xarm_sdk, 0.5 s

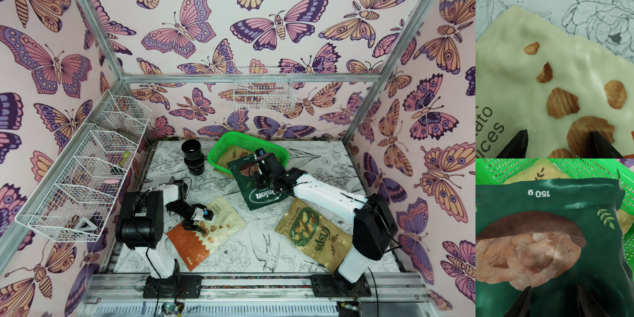R 381 -31 165, 65 20 -73, 34 -94 4, 42. L 223 206 26, -18 -61 -77, -95 31 -2, 54. Camera -118 67 883, 64 0 -77, 0 -100 0
right.set_servo_cartesian([381.5, -30.5, 165.5, 176.8, -42.9, 22.1])
right.set_gripper_position(382)
left.set_servo_cartesian([222.7, 205.5, 26.1, -178.8, -39.2, -108.6])
left.set_gripper_position(490)

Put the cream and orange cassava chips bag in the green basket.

right.set_servo_cartesian([527.5, 4.0, 168.5, 173.2, -49.4, 64.5])
right.set_gripper_position(362)
left.set_servo_cartesian([220.3, 209.0, 18.9, -181.0, -38.8, -107.3])
left.set_gripper_position(401)
